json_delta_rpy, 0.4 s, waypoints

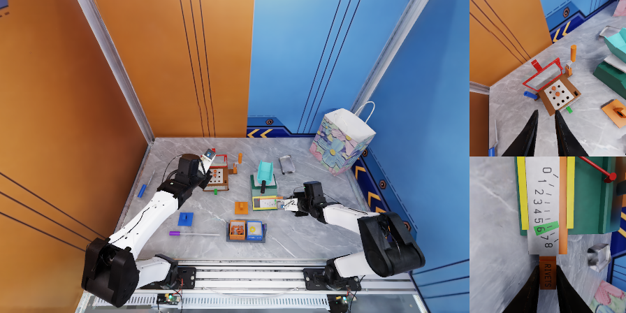R 311 -200 34, 53 33 -78, 82 3 57, 21. L 365 184 216, 79 -21 -58, -45 -83 -32, 24. Camera -124 54 879, 64 1 -76, 1 -100 0

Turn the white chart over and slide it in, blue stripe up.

{"right": {"position": {"x": 1.0, "y": -48.4, "z": 0.6}, "rotation": {"roll": -2.1, "pitch": -0.1, "yaw": -1.9}, "grip": 0.00}, "left": {"position": {"x": -37.0, "y": -28.4, "z": 4.2}, "rotation": {"roll": 17.0, "pitch": -0.7, "yaw": -13.0}, "grip": 0.27}}
